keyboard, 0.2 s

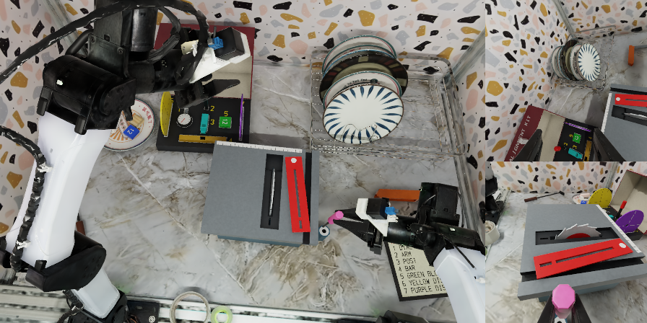R 215 713 211, -89 33 30, 30 -5 95, 15. L -19 444 379, 75 47 46, 25 44 -86, 47. Camera 887, 1 90 43, 100 -1 0

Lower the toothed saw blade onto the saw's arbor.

R> x15
